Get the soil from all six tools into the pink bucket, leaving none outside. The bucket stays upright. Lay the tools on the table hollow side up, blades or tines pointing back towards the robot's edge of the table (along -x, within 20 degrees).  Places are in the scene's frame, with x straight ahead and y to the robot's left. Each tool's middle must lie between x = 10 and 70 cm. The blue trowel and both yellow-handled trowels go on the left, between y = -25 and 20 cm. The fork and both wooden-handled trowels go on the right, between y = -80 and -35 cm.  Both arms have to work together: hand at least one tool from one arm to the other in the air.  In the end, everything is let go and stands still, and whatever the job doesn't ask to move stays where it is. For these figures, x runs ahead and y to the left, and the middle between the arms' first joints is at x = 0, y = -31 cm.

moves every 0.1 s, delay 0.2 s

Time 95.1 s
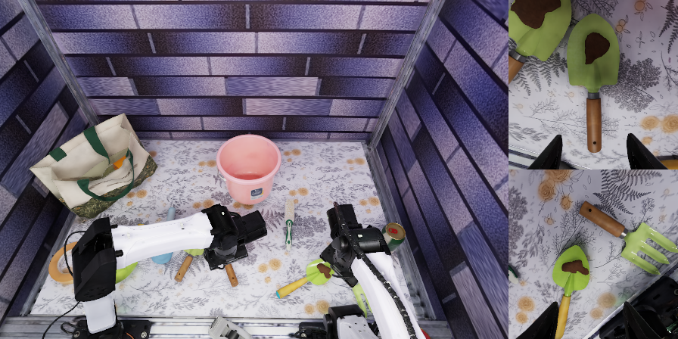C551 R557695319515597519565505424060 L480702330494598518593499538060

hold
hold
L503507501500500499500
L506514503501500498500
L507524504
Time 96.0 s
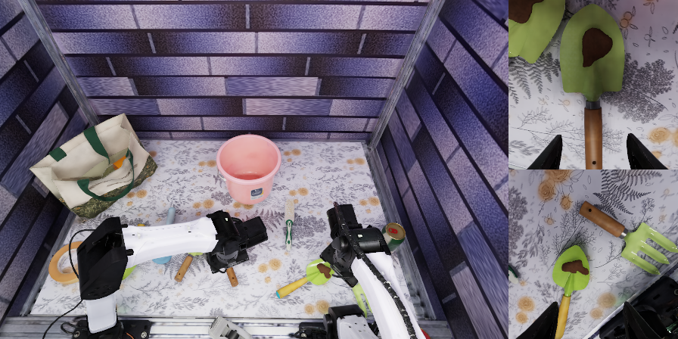C551 R557695319515597519565505424060 L480712330493598518593500538060

L503515504500499498500
L502512503
L501510503
L500509501
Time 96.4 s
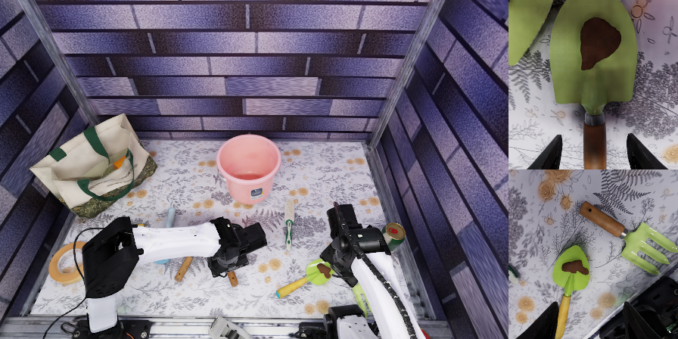C551 R557695319515597519565505424060 L480718331493598518593500538060

L500509501500500500500
L500509501
L500507501
L500504501500500500488
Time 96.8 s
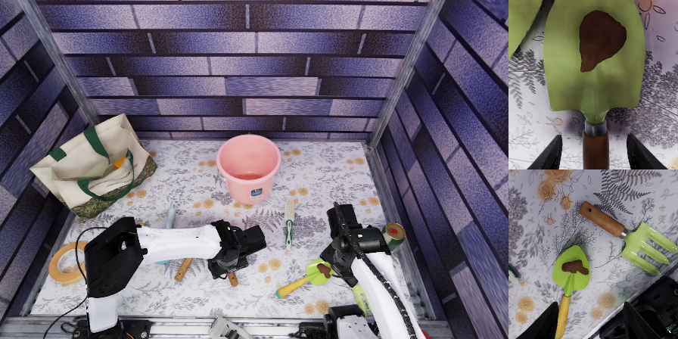C551 R557695319515597519565505424060 L479721330493598518593500538060

L500501502500500499488
L500500502500500500493
hold
hold
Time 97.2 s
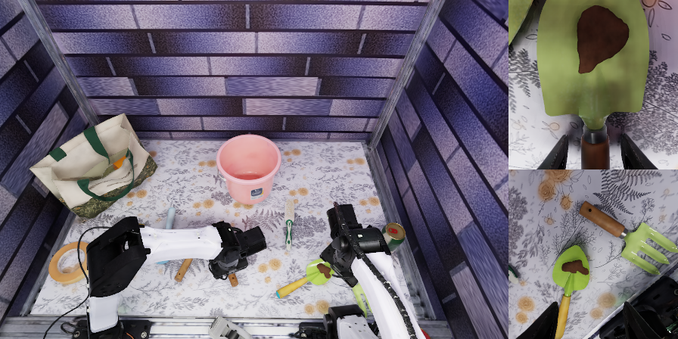C551 R557695319515597519565505424060 L479721330493598518593500538049

hold
L500499501500500500488
L500498501500500500488
L499498501500500500460
L499498500500500500463
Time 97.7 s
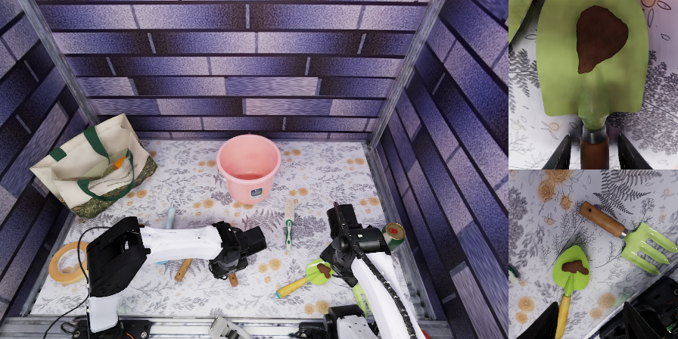C551 R557695319515597519565505424060 L480721331493598518593500538041

L500498500500500500480
L499498500500500500480
L499498501500500500480
L499498501
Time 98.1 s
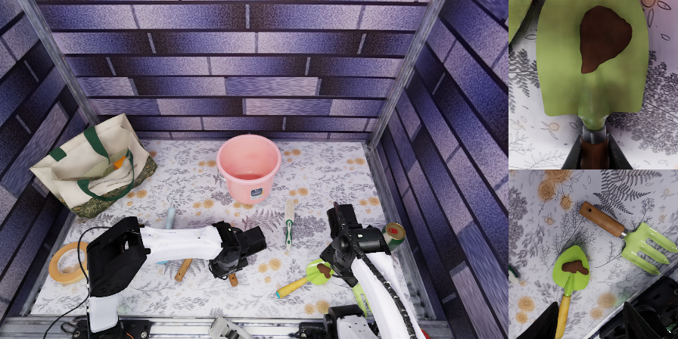C551 R557695319515597519565505424060 L479721331493598518593500538022

L499498500
L499498500
L499498500
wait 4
L501498501
L501498501
L501498501
L501498501
hold
hold
L501498500
L502498500
L502499500
L502498500
L502498500
L502499500
L502499500
L502499500
L502499500
L502499500
hold
hold
hold
L497492499499500501490
L494485498498500503490
L492472497498502504490
L491464496497504505490
L490454498498508506490
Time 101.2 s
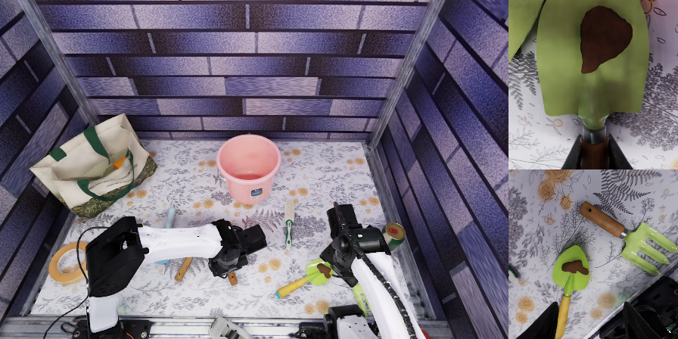C551 R557695319515597519565505424060 L479717331492598518593501538022

L491447501498511507490
L491440505499516507490
L491436509499520507490
L489437513500523506490
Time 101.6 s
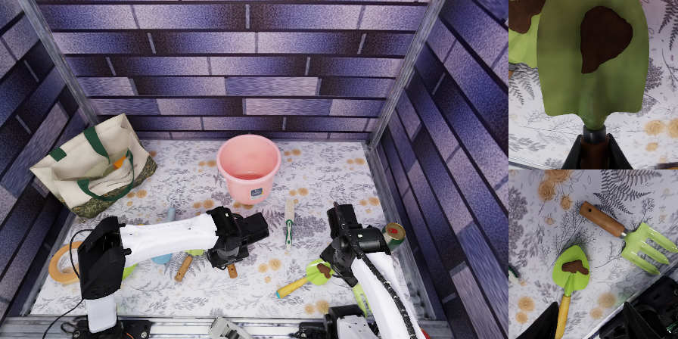C551 R557695319515597519565505424060 L482700332494598519596501528022

L488439516500526505490
L488449522501527503490
L490456528502528501490
L490470533502527501490
